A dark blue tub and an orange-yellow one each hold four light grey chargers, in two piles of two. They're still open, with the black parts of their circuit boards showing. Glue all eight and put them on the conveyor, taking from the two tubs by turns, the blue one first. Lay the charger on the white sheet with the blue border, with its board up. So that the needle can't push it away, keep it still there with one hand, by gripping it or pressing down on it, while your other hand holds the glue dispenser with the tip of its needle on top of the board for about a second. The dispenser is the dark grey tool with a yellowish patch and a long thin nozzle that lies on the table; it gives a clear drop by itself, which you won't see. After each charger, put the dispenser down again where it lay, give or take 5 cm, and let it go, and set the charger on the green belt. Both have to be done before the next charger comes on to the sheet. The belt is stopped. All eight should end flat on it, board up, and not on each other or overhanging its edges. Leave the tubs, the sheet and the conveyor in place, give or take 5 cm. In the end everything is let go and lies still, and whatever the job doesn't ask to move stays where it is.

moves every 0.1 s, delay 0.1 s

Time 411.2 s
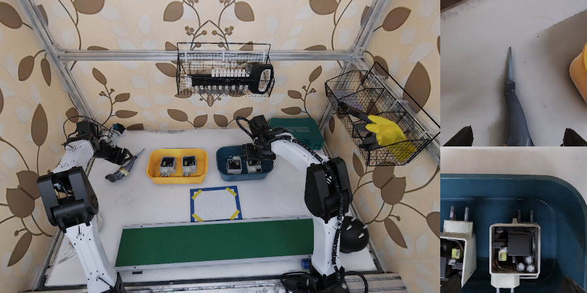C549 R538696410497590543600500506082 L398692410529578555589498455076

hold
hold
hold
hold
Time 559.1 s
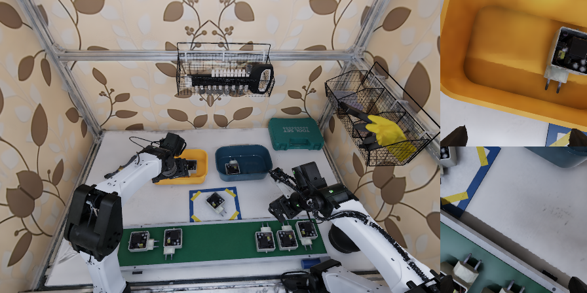C549 R550684351473588540583500555094 L445689386494589545598497519085

R454503518502500501500 L442478545514538497495
R435505521503496502500 L441481543514538497495
R423507524502494502500 L443482547514539498495
R420508525503495502500 L443483550515540498500
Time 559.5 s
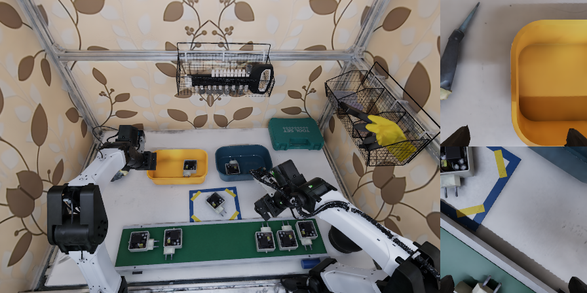C549 R528688354471589535578500563094 L415688398509586551599496490080

R417507528504495503500 L441485555519535500500
R415505530505495505500 L440487557522530502500
R427512528505496505496 L465511536517523501500
R439519525504497504500 L489533515510518499500
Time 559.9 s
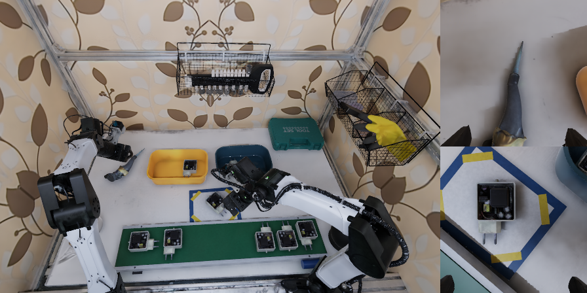C549 R503693362467589533572501569092 L391693410517581557596500470079

R464526515502499501500 L512537498505513497500
R481529509500500500500 L521530496504510495500
R492518504 L516510504506507496500
R495509502 L512494511509506497500
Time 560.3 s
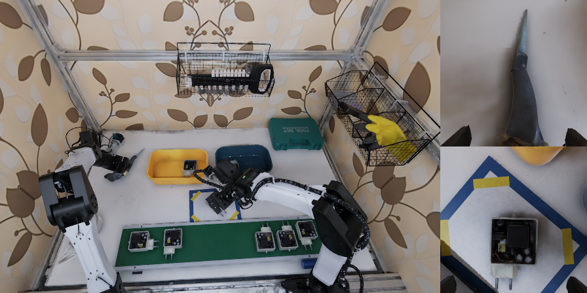C549 R497700364468589532572501570091 L394706405522583551594496465079

R497505500 L509486515510505498500
R498506499 L509486514509505497500
R499507498 L509487511508504497500
R499507498 L509487511508504497500
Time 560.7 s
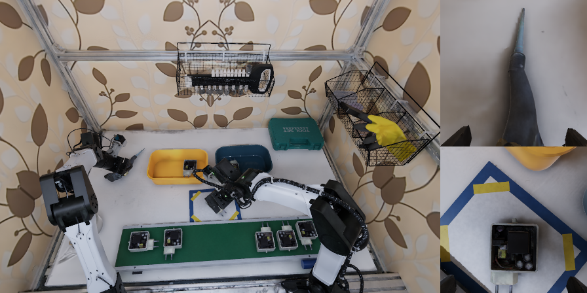C549 R496699365466588534572501570091 L394705407523581553593498463079

R500507497 L508488509507504497500
R500507497 L506491506505503498500
R500505497 L503493503503501499500
R500502498 L501496501
